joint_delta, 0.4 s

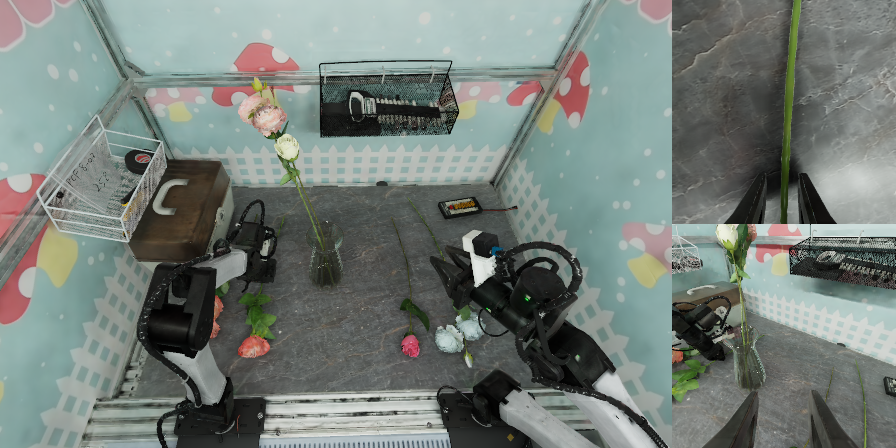R joints 32 31 48 -26 -2 -1, 215 -171 341, 82 54 -18, 54 -84 0, 36. L joints -9 102 56 -23 -1 -2, 369 248 16, 35 -4 -94, -12 -99 0, 20. Camera -126 52 889, 61 -2 -79, -2 -100 1

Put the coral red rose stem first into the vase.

R500500500500500500499 L498500487520501503480
